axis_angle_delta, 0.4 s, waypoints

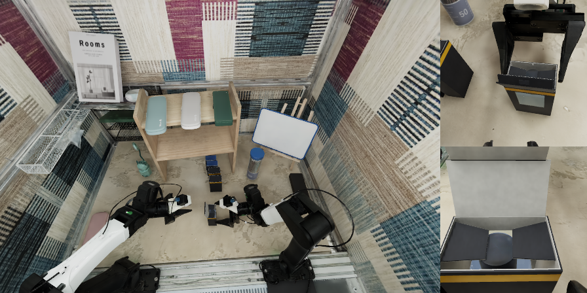R 222 -36 74, 2 96 -29, 100 -2 1, 78. L 217 83 165, 23 -80 -55, -97 -16 -16, 22. Camera -83 -31 900, 64 -4 -77, -6 -100 0

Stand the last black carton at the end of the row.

right position: 0.0 1.7 -1.4; rotation: 0.95 0.31 0.10 2.4; gripper: 7.9
left position: 0.0 0.0 0.0; rotation: 0.44 0.90 -0.01 0.1; gripper: 2.2
